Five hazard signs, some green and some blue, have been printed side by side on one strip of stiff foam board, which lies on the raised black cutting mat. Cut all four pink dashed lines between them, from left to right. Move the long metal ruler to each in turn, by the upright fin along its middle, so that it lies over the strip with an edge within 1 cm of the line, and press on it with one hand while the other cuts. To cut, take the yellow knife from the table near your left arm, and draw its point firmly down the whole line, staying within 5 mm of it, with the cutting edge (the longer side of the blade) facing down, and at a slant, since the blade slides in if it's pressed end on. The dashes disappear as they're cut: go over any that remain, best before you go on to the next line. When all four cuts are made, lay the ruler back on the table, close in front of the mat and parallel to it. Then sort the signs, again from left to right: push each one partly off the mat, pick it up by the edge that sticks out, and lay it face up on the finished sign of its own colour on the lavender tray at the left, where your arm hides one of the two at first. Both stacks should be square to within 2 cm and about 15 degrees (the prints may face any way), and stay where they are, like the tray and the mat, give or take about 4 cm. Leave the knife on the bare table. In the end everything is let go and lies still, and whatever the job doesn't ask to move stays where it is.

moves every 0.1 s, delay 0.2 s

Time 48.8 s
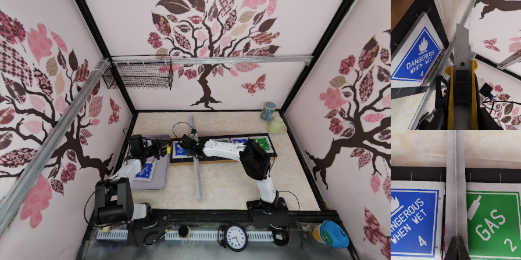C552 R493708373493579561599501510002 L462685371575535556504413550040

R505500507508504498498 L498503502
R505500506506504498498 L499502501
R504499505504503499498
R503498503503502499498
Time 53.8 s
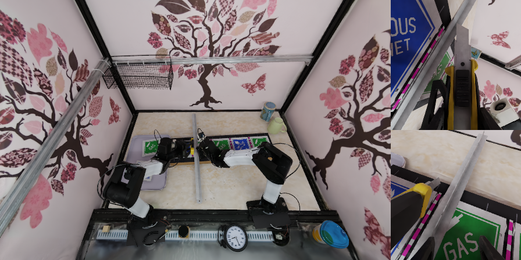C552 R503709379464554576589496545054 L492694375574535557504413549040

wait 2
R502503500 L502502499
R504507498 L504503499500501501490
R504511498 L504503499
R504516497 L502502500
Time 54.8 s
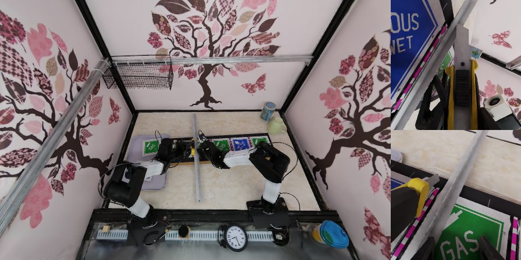C552 R504712379463554576589497545054 L493695374574536557504413549040

R509518492496500494500 L500503500
R509518492496500494500 L500507499
R509518492496500494500 L500510496
R509518492496500494500 L500511492
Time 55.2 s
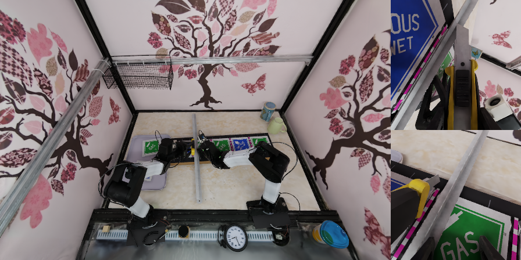C552 R504712379463553576589497545054 L493696374574536557504413549040

R509518492496500494500 L500509488
R509518492496500494500 L501505486500500500490
R509518492496500494500 L500506481498500500490
R509518492495500493500 L499510475494500501490
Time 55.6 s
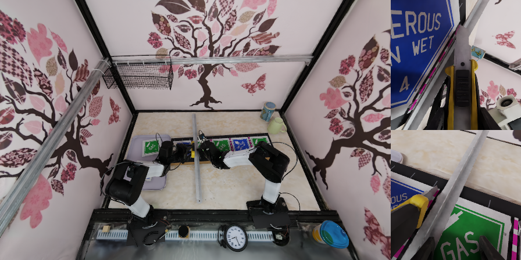C552 R504712379463553576589497545054 L493699372574536557505413549040

R508517493495500493500 L499510469493500501490
R508516494495500494500 L499511467492500501490
R509516494496500494500 L499513465492500501490
R508516494496500494500 L498511468493499501490
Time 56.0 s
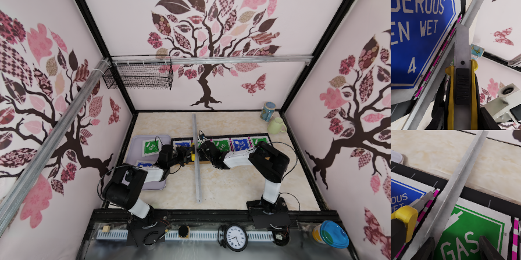C552 R504712379463553577589497545054 L493699365574535557505412547040

R508515493496500494500 L497511469493499501490
R508515494496500494500 L497511470493498501490
R509515494496500494500 L497511470493498501490
R509515494496500494500 L497511470493498501490
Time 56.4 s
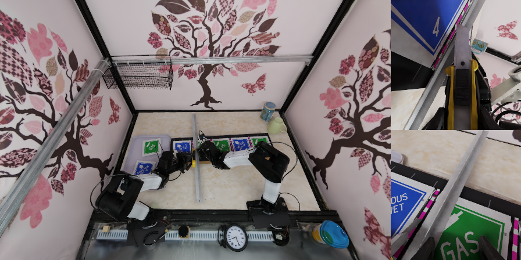C552 R504712379463553577589497545054 L494699356575535556506412547040

R508515494496500494500 L496511471493498501490
R508515494496500494500 L496511472493498502490
R508515494496500494500 L495511472493497502490
R509515494496500494500 L495511472493497502490
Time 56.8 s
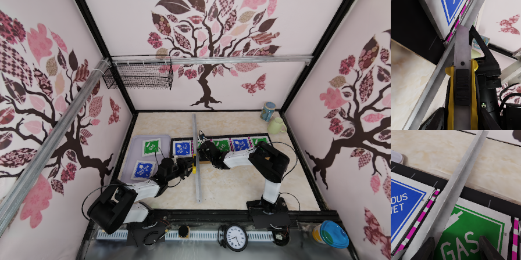C552 R504712379463553577589497545054 L495699346575535556506412547040

R509515494496500494500 L496506477496497501490
R508515494496500494500 L497501482498498500490
R508515494496500494500 L497496489
R508515494496500494500 L497494491499497500490
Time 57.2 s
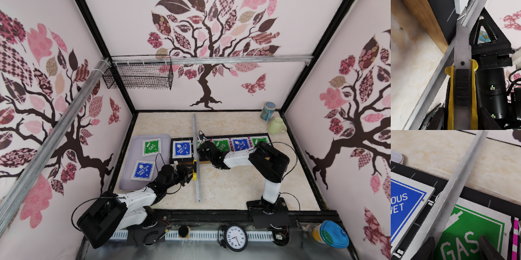C552 R504712379463553577589497545054 L496699339576535555506412548040

R509516494496500494500 L496491493498497501490
R509515494496500494500 L496488494497497501490
R502497500500500499500 L481478508497497501490
R495479505504501504500 L469467521497497501490
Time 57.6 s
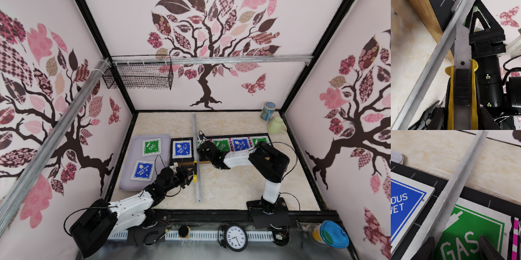C552 R504712379463553577589497545054 L496695336576534556505412547040

R497474504503501503500 L458472537
R498470502502501502500 L457485539498503502490
R500466502501501501500 L461500538496508503490
R500461501 L464504537496511502490
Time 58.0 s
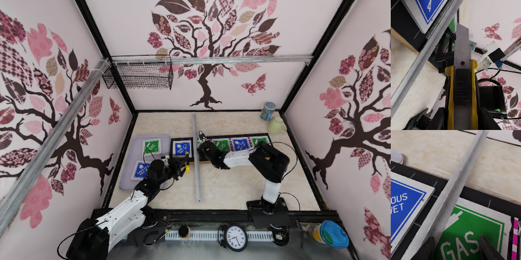C552 R505712379464555576589496545054 L479686352568533565499412547040

R497459503503500504500 L467495537499512500490
R493455506505500506500 L467484540504512498490
R490455509506500508500 L473484534505511498490
R487455510508500510500 L478488526504510499490
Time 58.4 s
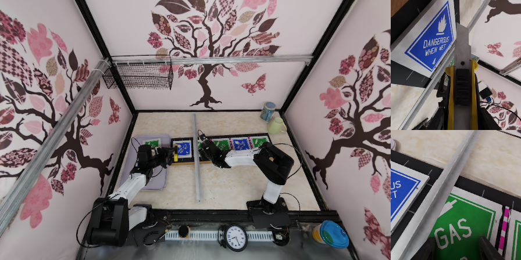C552 R508712376469562572589492545054 L466688366569538562501414552040

R486455511509500511500 L491492509502509499490
R484455512509500512500 L499493500501507498490
R484455513510500512500 L503494494500505498490
R484455513510500512500 L503495494499504498490
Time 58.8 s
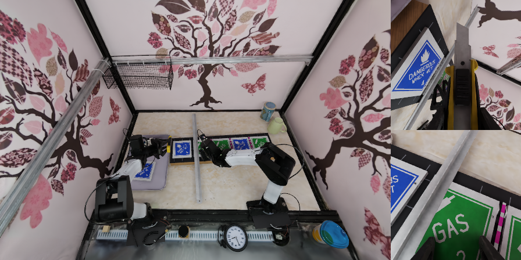C552 R509712376470564571588490546054 L460687374572536559504413548040

R484456513510500513500 L502496495499503498490
R485461512509501512500 L501495496499503498490
R488473509507500509500 L501495497
R493487506504500506500 L500495499
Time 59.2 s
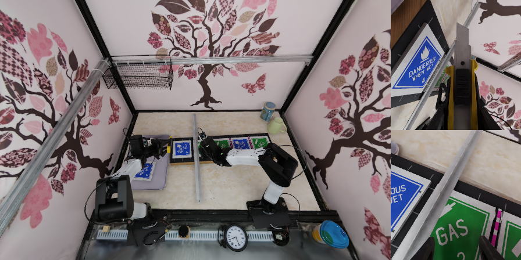C552 R507705377466558574589493545054 L460687373573536558505413549040

R497496503502500503500 L500496500
L500497500
R499502499 L499497500
R501503499 L499498500
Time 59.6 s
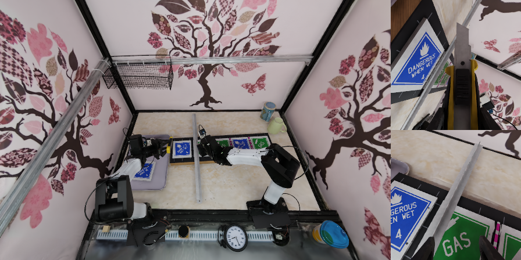C552 R504701379464553576589496545054 L461686372574536556504413550040

R501504499 L499498501
R501505499 L500498501
R501505498 L500498500
R501505498
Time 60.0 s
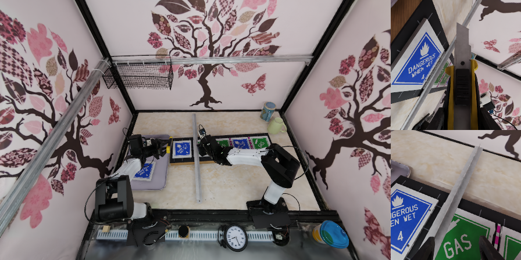C552 R504700379463553577589496545054 L460686372574536556504413550040

R501505498
R502505499
R502505499
R501504499
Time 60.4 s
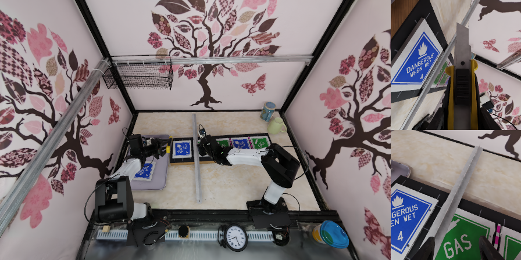C552 R504700379463553577589496545054 L460685372574535557504413549040

R500503499
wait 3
R496501498499504500500
R493501496499507500500
R490501496499514500492
R486499496500519501492
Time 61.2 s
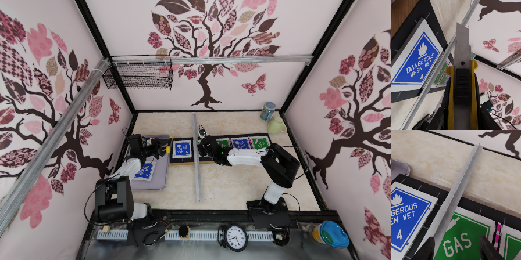C552 R504702378464554577590497544054 L460685372574535557504413549040

R486497498500523502490
R490497499500526501494
R494498499500527501491
R496499498500528500494
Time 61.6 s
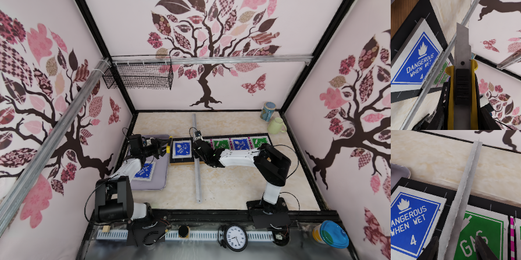C552 R496702376475554580595499531042 L460685372574535557504413549040

R503506498500522499500
R509513499500515498500
R514516500500510497500
R511515501501507497500
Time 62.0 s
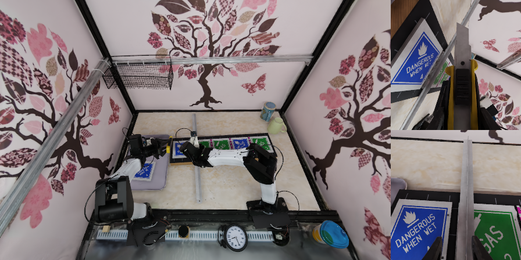C552 R492703375489554583599502512036 L460685372574535557504413549040

R510515501501505496500
R509516501501504496500
R507515501502503497500
R505513502502503498500
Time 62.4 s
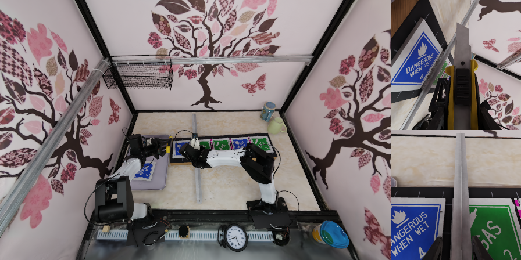C552 R494707375492555583600501509036 L460685372574535557504413549040

R504511502502503498487
R504509502502503498487
R504506502502503498493
R505504501502503498500
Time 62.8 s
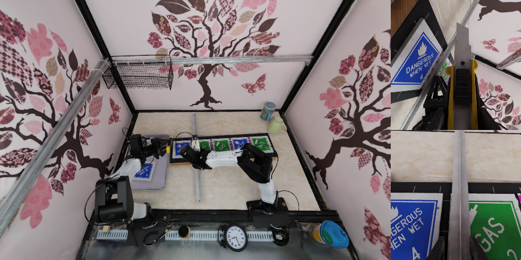C552 R494710375492555583600501509024 L460685372574535557504413549040

R505503501502503498500
R505503501502503498500
R506503501502503498500
R506503501502503498500
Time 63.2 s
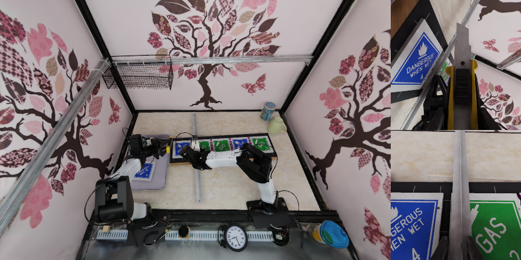C552 R494710375492555583600501509024 L460685372574535557504413549040

R505503501501502498500
R503502500
hold
hold
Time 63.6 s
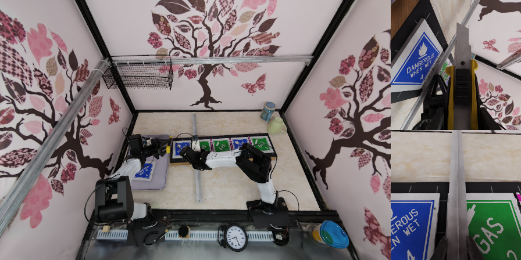C552 R495711376494554584600500507024 L460685372574536557504413549040

hold
hold
R500501499500500499476
R500501499500500499476
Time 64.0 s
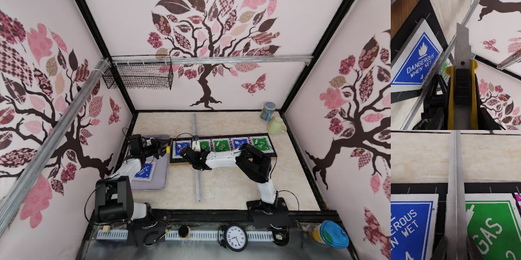C552 R495711376495554584600500507024 L460685372574536557504413549040

R500501499500500499491
hold
hold
hold
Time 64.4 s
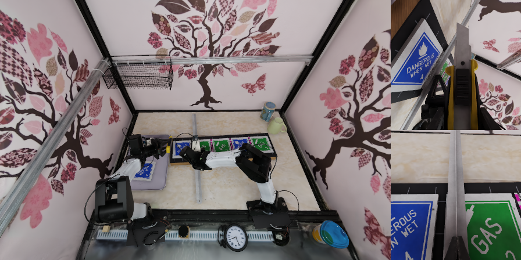C552 R495711376495553584600499506002 L460685372574536557504413549040

R500495500
R500489500
R500478500
R500467500
R499457500
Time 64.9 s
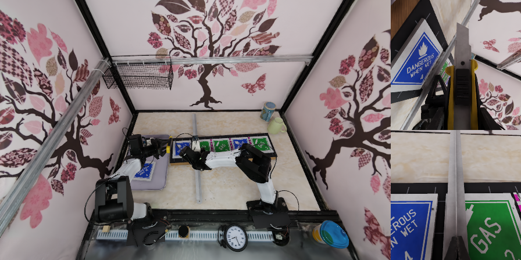C552 R496711375497554584600497506002 L460685372574536557504413549040

R498448501501500503498
R515445505502500506498 L510500501
R531446508504500508498 L519500501
R547458509504500508498 L532500502
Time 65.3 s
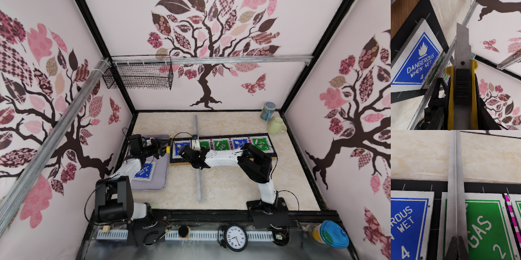C552 R497706374499557582599492507002 L460685372574536557504413549040

R555473512504501506498 L540498503
R551483513504500506498 L542496505
R545485512504498507498 L541494508501496499490
R529487512505497509498 L540495510501495499490
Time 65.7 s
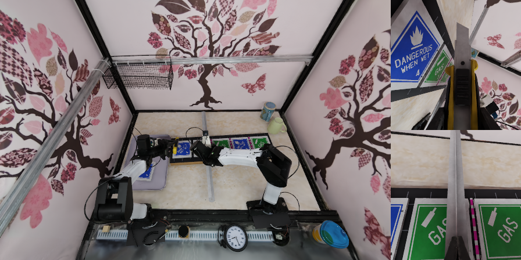C552 R519703375502558581599490504002 L476686371576537553507413549040

R516490513507497511498 L539497511501495499490
R500494512507497511498 L533496511501495499490
R492498511507497510498 L527492513502494499490
R489494512507498510498 L515487514504494498490
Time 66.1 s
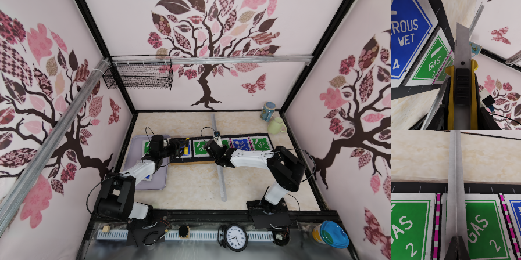C552 R528708375502559581599491505002 L489689370576539552508415552040

R488494513507498510498 L507484514505495498490
R491494511506499508498 L501484513504496498490
R492493510506499508498 L501486511504497498490
R494492509505499507498 L501486510504498498490
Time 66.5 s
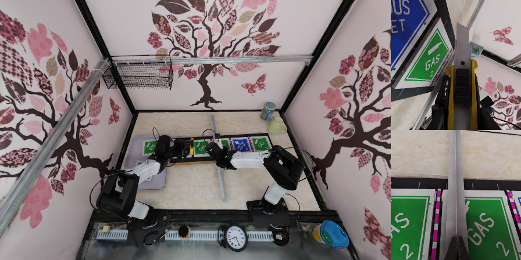C552 R527710376499557582600494506002 L491689372575539554507415552040

R495491508504499506498 L502487509503499498490
R496491508503499505498 L501489507503499499490
R496491508503499505498 L501493504
R496491507503499505498 L500498501
